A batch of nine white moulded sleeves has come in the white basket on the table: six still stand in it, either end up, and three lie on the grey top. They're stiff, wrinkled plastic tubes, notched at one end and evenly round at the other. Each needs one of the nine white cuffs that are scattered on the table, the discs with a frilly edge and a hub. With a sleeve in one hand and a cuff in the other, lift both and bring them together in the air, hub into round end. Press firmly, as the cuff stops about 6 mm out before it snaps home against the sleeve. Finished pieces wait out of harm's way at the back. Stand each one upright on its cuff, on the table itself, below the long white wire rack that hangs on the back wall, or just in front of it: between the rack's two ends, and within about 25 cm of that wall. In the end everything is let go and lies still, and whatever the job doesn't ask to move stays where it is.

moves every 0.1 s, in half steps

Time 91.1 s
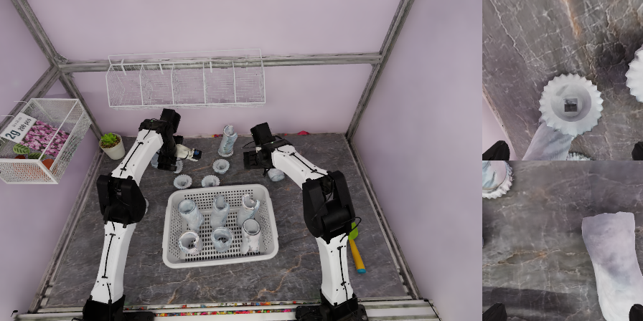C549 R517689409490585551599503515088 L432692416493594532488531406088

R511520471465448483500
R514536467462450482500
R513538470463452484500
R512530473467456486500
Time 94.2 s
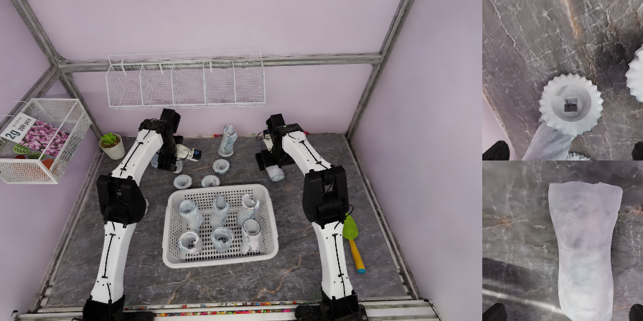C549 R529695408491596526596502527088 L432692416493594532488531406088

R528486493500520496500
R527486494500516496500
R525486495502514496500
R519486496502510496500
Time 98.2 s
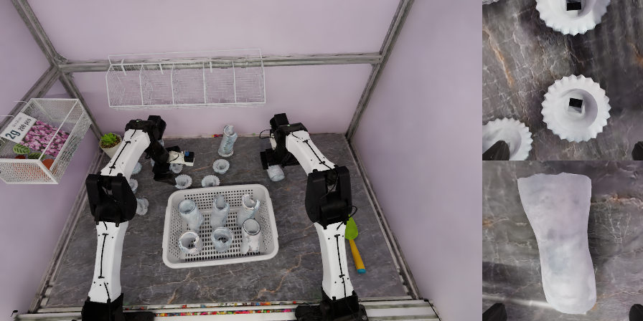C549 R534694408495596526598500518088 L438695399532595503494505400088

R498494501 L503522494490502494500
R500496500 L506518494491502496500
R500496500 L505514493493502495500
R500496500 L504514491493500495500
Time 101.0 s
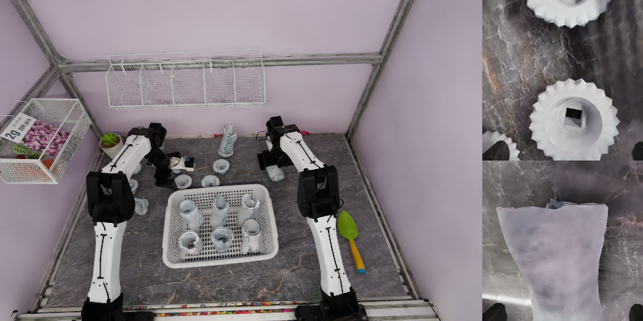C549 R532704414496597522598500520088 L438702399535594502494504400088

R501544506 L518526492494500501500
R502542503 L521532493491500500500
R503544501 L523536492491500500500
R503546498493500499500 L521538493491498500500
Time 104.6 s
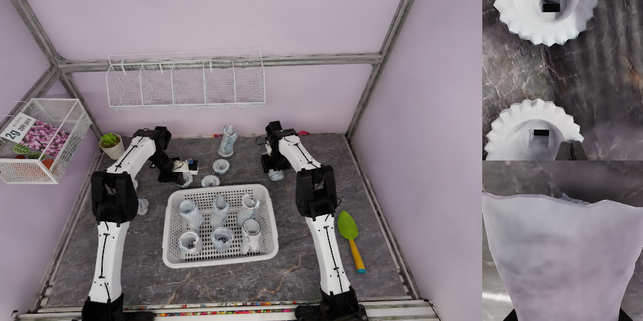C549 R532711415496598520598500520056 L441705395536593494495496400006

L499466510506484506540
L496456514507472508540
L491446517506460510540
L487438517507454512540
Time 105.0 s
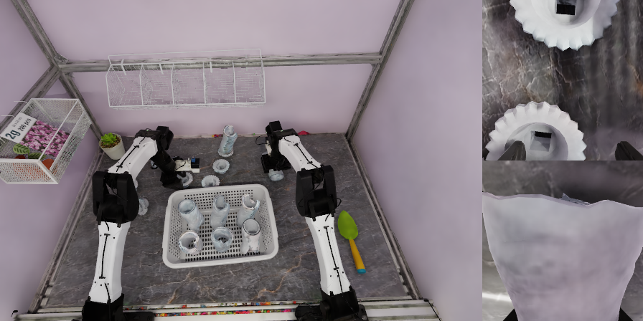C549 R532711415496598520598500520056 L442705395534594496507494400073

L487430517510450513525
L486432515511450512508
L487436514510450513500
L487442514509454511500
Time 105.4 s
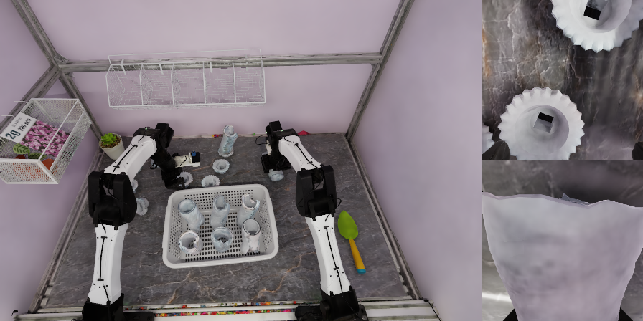C549 R532711415496598520598500520056 L442701396529596503529494405088

L487446514509456511500
L487448510509468508500
L490448506511480507500
L491448508514488504500
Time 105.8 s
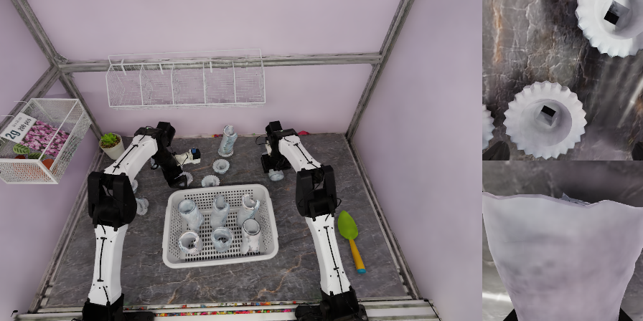C549 R532711415496598520598500520056 L442700396525597505542494410088

L491452508514494504500
L492454509514496504500
L492454509514498504500
L492454509514498504500
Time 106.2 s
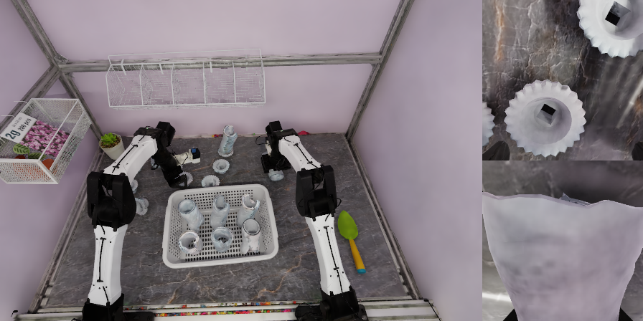C549 R532711415496598520598500520056 L441699396525597506544494410088

L492454509514498504500
L493458508511498503500
L494472506508498502500
L497490502
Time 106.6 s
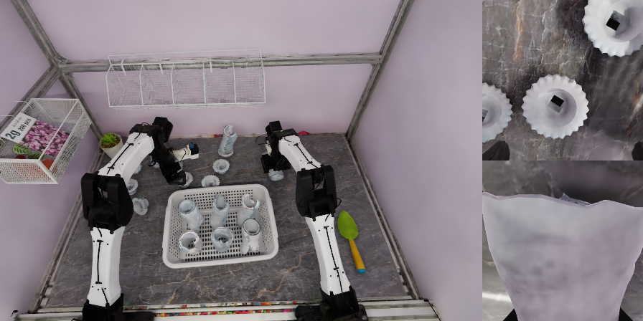C549 R532711415496598520598500520056 L441693397523597511544500410088

hold
L500506500
L500506500
L500506500
L500506500
L500506500
L500506500
L500506500
L500506500
L500506500
L503512505
L504518511502502499500
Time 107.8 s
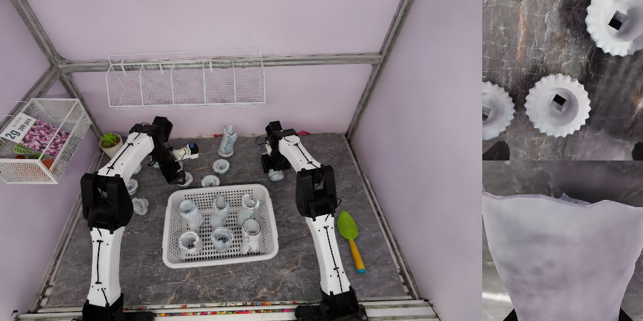C549 R532711415496598520598500520055 L440693398523597512545501411088

L505538518
L507554524
L505556518
L504556511495502498500
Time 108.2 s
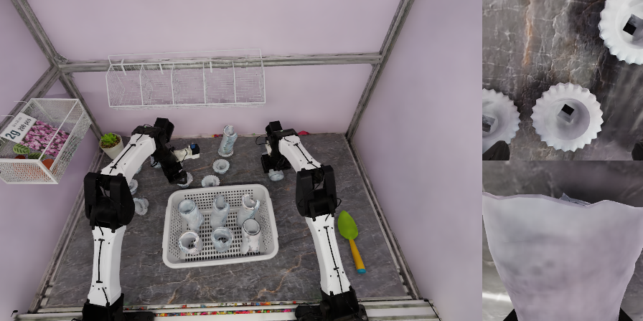C549 R532711415496598520598500520055 L441697401523596514545502411088

L504546507495502498500
L505538504
L505536504
L506538503
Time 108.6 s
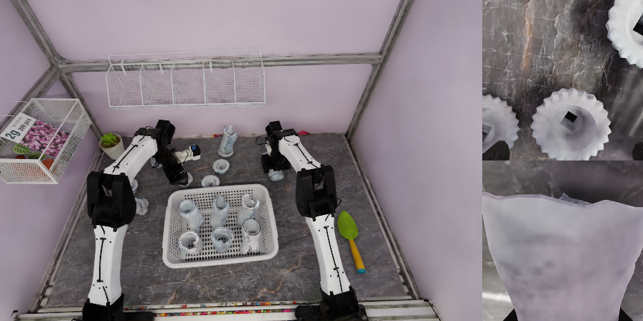C549 R532711415496598520598500520055 L441699402523596514545502411088

L508544502
L509546500
L510548497
L510542497
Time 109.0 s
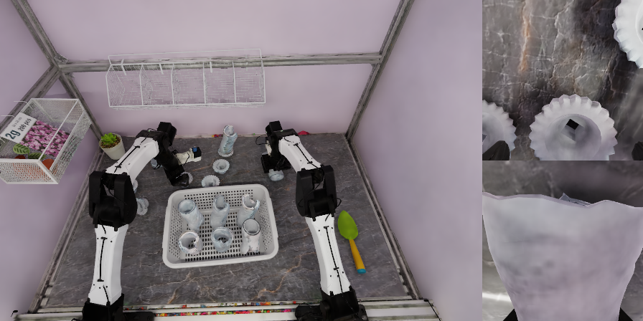C549 R532711415496598520598500520055 L441703402523596514544502410088

L510540497
L510538497
L506536494495500498500
L506532494493500499500
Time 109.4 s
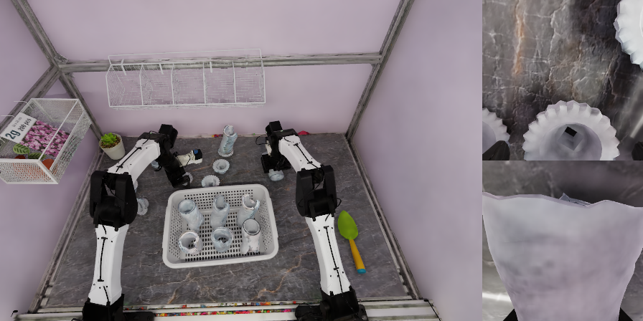C549 R532711415496598520598500520055 L442705402523596513544502410088

L504526495495500498500
L504524495495500498500
L504522495495500498460
L504522495495500498460
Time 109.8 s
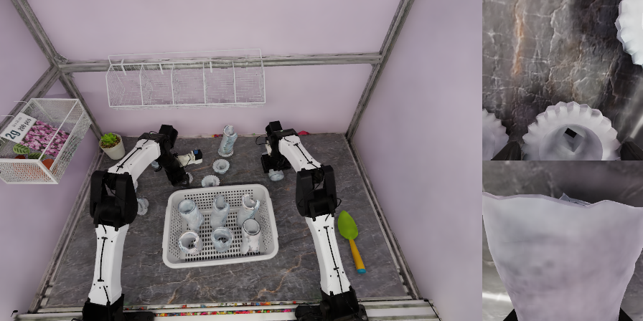C549 R532711415496598520598500520055 L442705402523596514544502410061

L504522495495500498460
L502524492493500499460
L502522495493500499460
L502520495494500501478
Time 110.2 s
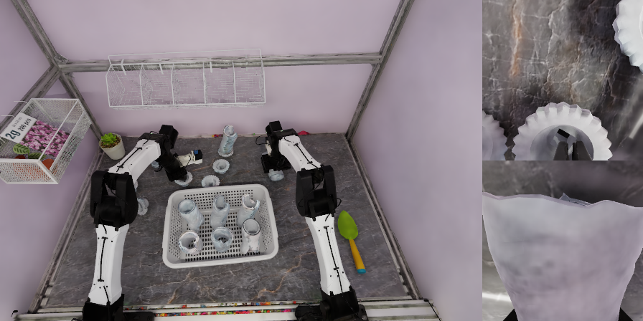C549 R532711415496598520598500520055 L442706402524596513544501410001

L502516495
L501512497
L501510497
L501510497
L501508497
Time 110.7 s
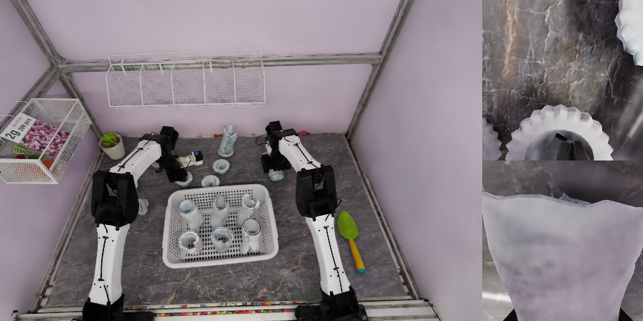C549 R532711415496598520598500520055 L442707401523597511544500410000

hold
hold
L501496502
hold
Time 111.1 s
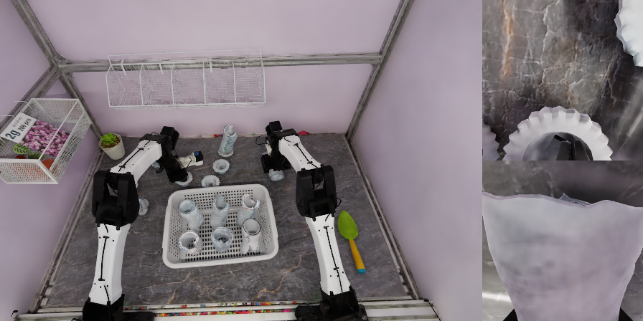C549 R532711415496598520598500520055 L442708401523597511544499410000

hold
hold
L498482492497500499500
L496462484493500499500
L497450490496500500500
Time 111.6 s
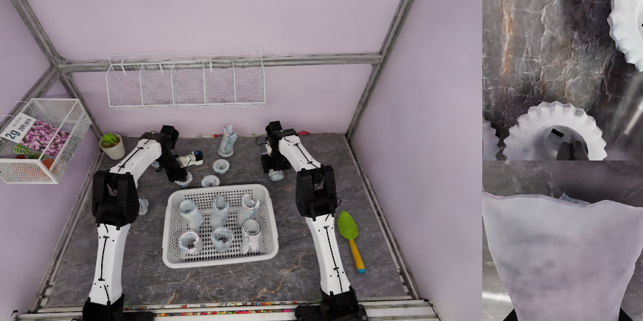C549 R532711415496598520598500520055 L442705401523597510544498410000

L499444498500498500500
L499462503502488499540
L498478504503480498540
L496478505503466498540
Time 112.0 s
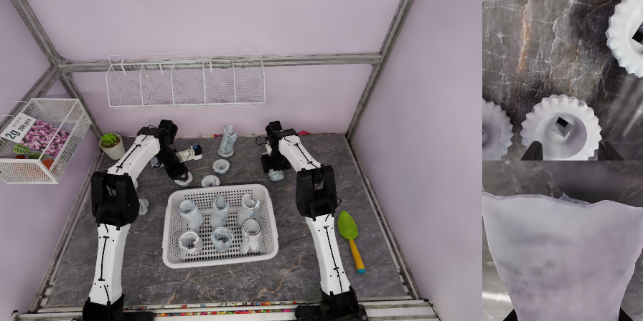C549 R532711415496598520598500520055 L443701401523597511549498413042

L495468507505454497540
L497452511511446496540
L496438514517442497524
L494438515519440496508
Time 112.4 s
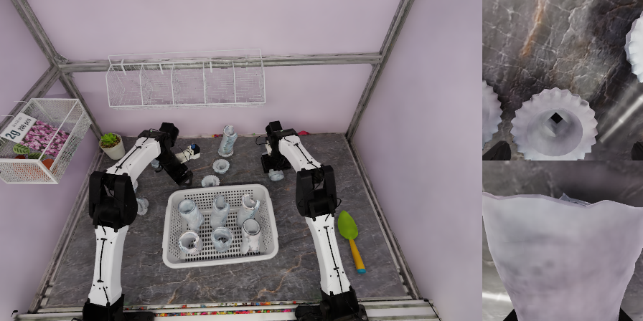C549 R532711415496598520598500520055 L442701400520597514569496427087

L494446517520438495500
L493460516519438496500
L491466512517438497500
L492466514517438497500
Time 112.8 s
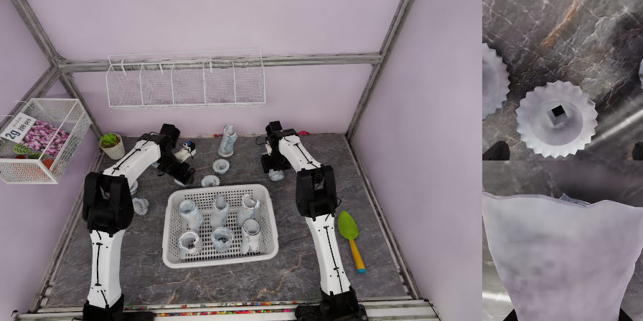C549 R532711415496598520598500520055 L442700399515597521586498449088

L491462512517438497500
L489460513517440497500
L488462511518440499500
L489462509518444499500
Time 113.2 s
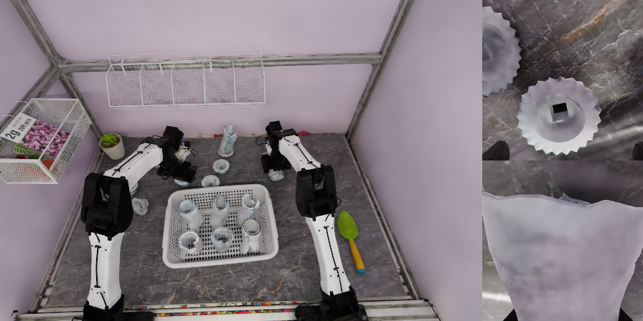C549 R532711415496598520598500520055 L442700399508596525597498474088

L490464506518446499500
L492464507516462500500
L495462507516476500500
L493462508514486501500
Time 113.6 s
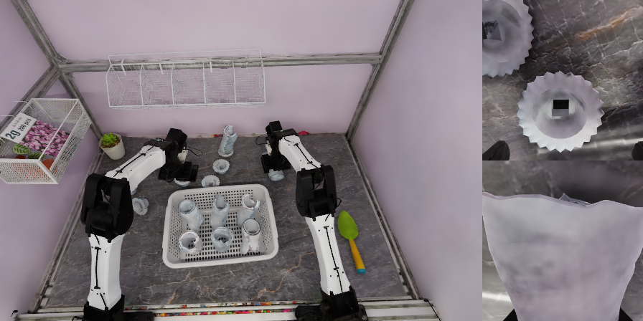C549 R532711415496598520598500520055 L442701398504596527600499491088

L492462509514492501500
L492462509514496501500
L492462509513496502500
L492462509513498502500
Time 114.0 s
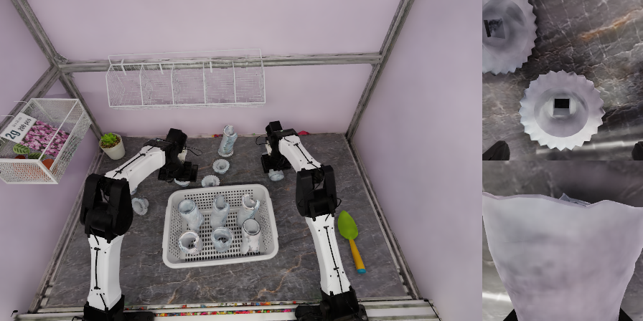C549 R532711415496598520598500520055 L442700398503596529600499493088

L494466510512498500500
L495478507509498500500
L498494504
L497506499
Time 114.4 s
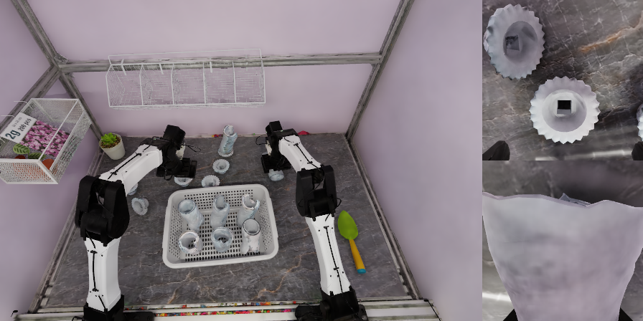C549 R532711415496598520598500520055 L442695399503594534600499494088

L497508499
L499506498
L500506500
L500506500
L500504500
L500504500
L500504500
L500504500
L500504500
L502500508506500499500
L505496518515500498500
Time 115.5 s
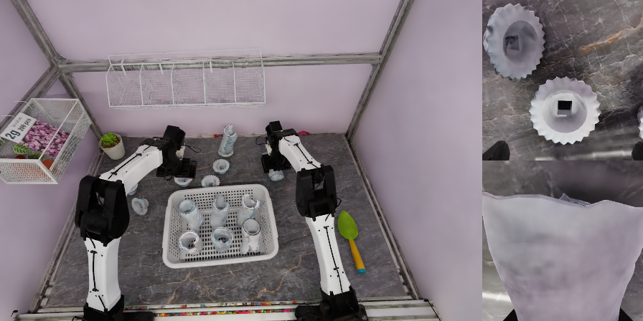C549 R532711415496598520598500520055 L442696400503594535600499494088

L503508517514500497500
L498514513511500499500
L495518516503500498500
L498520517500500500500
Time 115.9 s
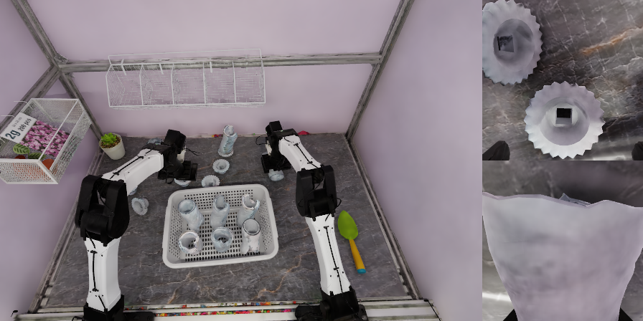C549 R532711415496598520598500520055 L442699400503593536600499494088

L498526517496500500500
L498534517
L496536514
L497532511
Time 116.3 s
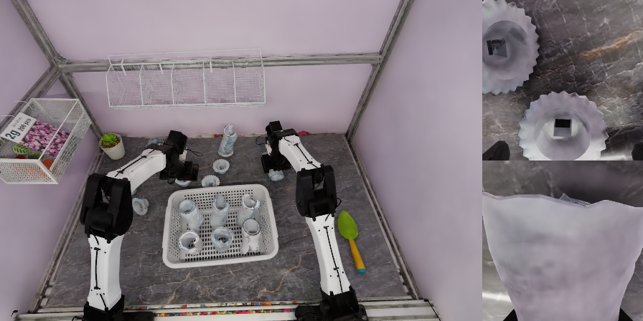C549 R532711415496598520598500520055 L442703402503594535600499494088

L496526514
L497522515
L497522515
L498522513499500498500
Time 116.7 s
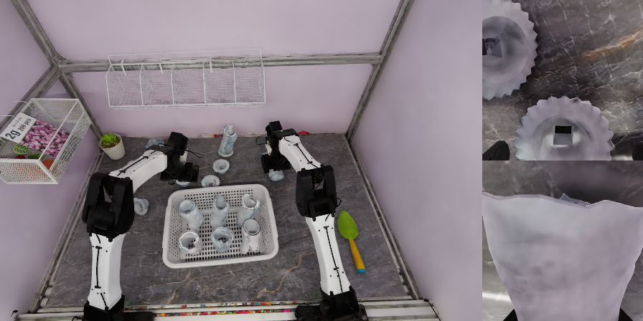C549 R532711415496598520598500520055 L442705402503594534600499494088

L497520511
L496518509
L498512508
L499508510
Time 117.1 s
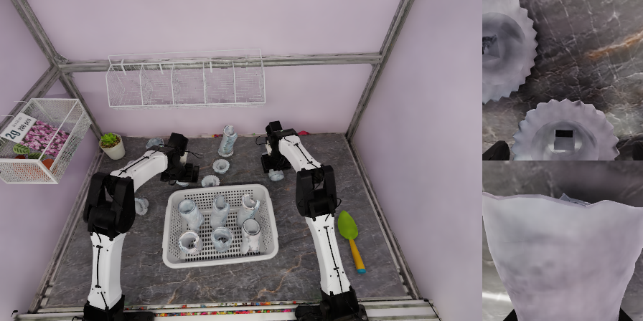C549 R532711415496598520598500520055 L442707402502594534600500494088

L499508510
L498508508
L499506503
hold
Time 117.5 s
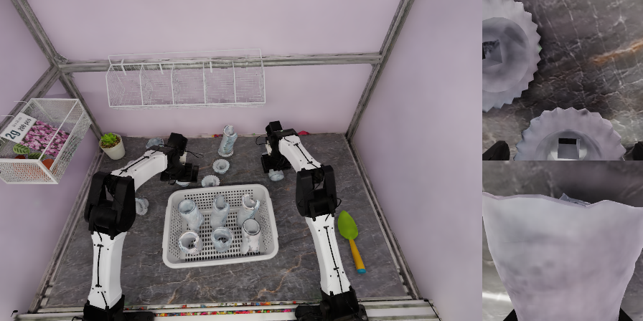C549 R532711415496598520598500520055 L441708403502594534600499495088

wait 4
L501504502
L501506502
L501506502
L501504502
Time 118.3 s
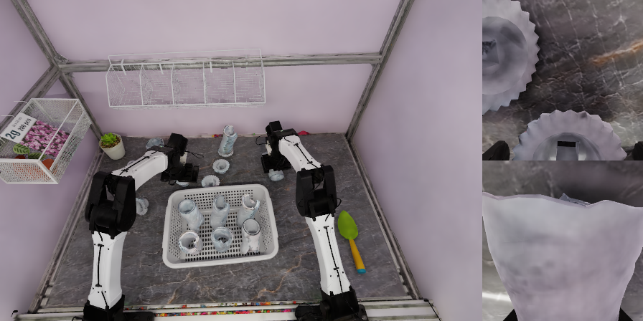C549 R532711415496598520598500520055 L441708403503594534600499495088

L501500502501502502460
L501500502501502502460
L500500500501502502460
L500500500500500500460
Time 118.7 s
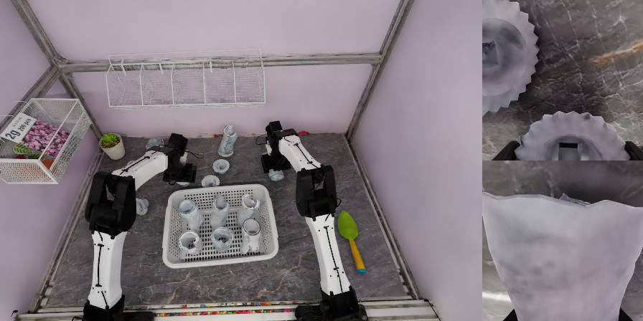C549 R532711415496598520598500520055 L441708404503594534600499494070

L502500499500500500460
L502500499500500500460
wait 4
R497484502505502502490 L498486497498500501490
R493468504509504504490 L494474494496500500490
R484440500513512511490 L498438508509502495490
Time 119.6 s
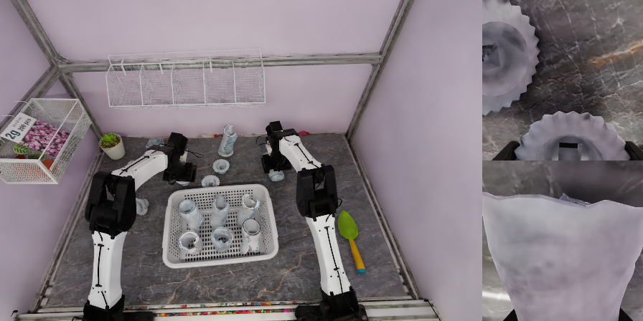C549 R532709414496598520598500519055 L441707404503594534600499494070

R473414501519522517490 L504406523520502491490
R464410502520534523490 L510386534534504487490
R457418501519542529490 L519358549549502481490
R449436499514544533490 L523346553561504477490
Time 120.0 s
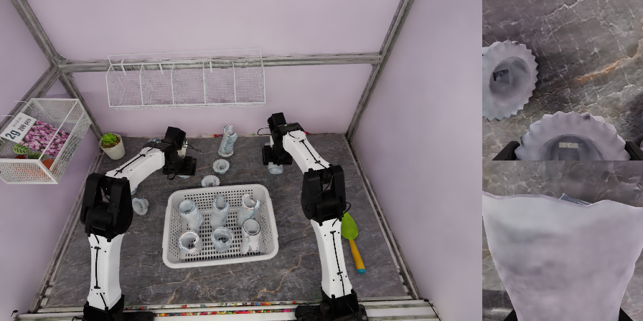C549 R530695413491595530600508503055 L444697408508589545600495492070

R447450496510544534490 L522356547564504475490
R450452496510546534490 L524370539561506474490
R451446498510548534490 L528376537561506474490
R452440500513548534490 L532372532560510473490
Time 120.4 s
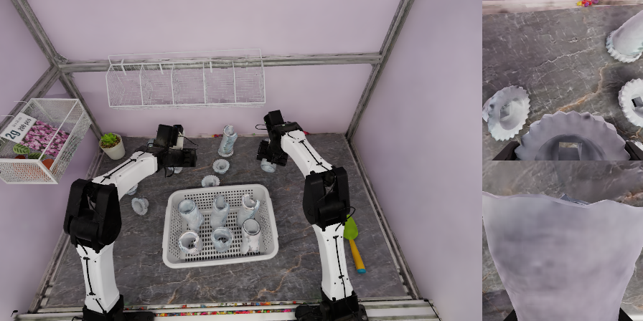C549 R524688411486593535596522482055 L447685412518574564598487487070

R453434502514548533490 L535366526558514469490
R454436501514548533490 L538360515559518466490
R454438501514548533490 L537360509558520465490
R454440501513548534490 L535362501555522464490
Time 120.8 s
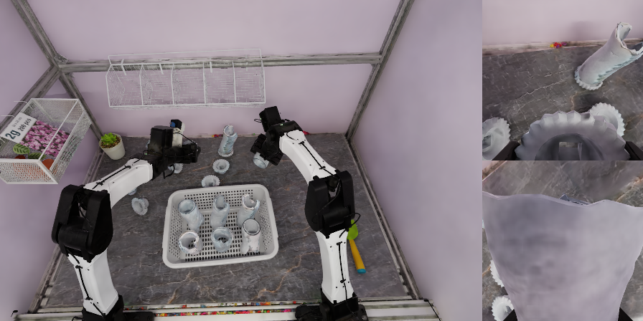C549 R518678408481588543585537462055 L452674414533556576595478476070

R457440501513548532490 L533364497554522462490
R461440504513548532490 L533370486547524457490
R463440503515550531490 L536376475542528456490
R465440504514550529490 L537380463535530452490
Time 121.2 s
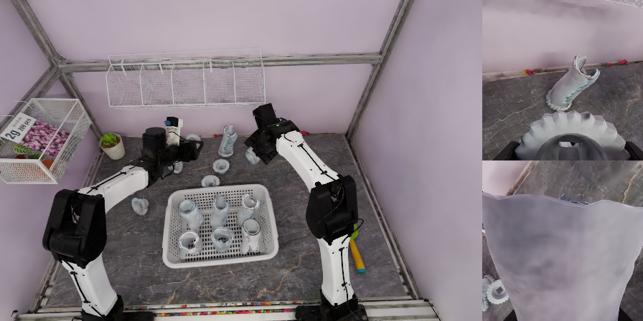C549 R512670406479584550569549447055 L457664412549537579586467462070

R467438503514552529490 L536382454531532450490
R467438503514552529490 L534386446527532450490
R470434503515552531490 L530388444524532449490
R469428506517552530490 L528398440519528448490
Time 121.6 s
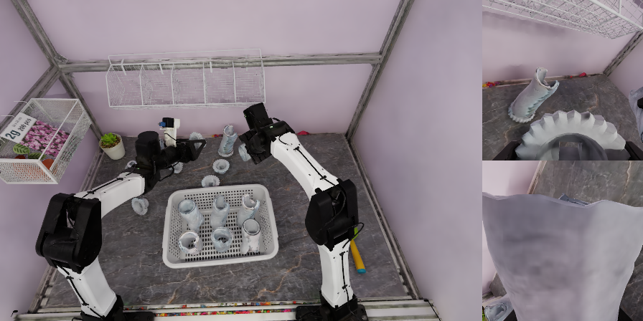C549 R507664404481581556549557434055 L462657406565520573572452449070

R469420506519552530490 L525406438512526447490
R467416507521548529490 L522416433504524447490
R469420502519546526490 L520418429500522447490
R474434503516532521490 L520420426499522445490
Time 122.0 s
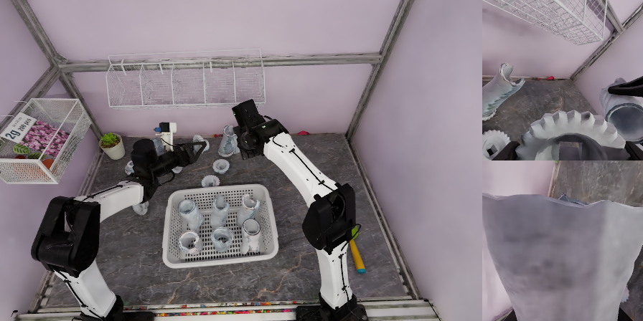C549 R501654403483574565527567430055 L465653399574507566554435447070

R480448505514520513490 L521418424499522445490
R491472508510512506490 L513424442504518459490
R496482509508508502490 L516428443502518460490
R496486509507506501490 L517432444503516461490
